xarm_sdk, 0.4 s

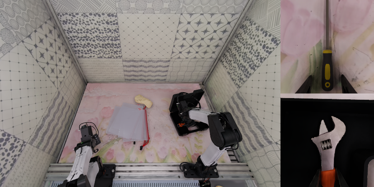R 318 -319 19, 23 -45 -86, -94 -34 -8, 23. L 176 384 15, 41 26 -88, 54 -84 0, 50. Camera -117 60 881, 64 -1 -77, 0 -100 0
right.set_servo_cartesian([318.3, -319.3, 18.9, -174.6, -29.9, -73.0])
right.set_gripper_position(213)
left.set_servo_cartesian([176.1, 383.8, 15.4, 179.8, -29.0, 32.7])
left.set_gripper_position(450)

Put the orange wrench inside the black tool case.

right.set_servo_cartesian([319.4, -318.8, 20.0, -174.3, -29.4, -73.6])
right.set_gripper_position(328)
left.set_servo_cartesian([176.6, 383.6, 15.6, 179.8, -29.0, 32.7])
left.set_gripper_position(75)
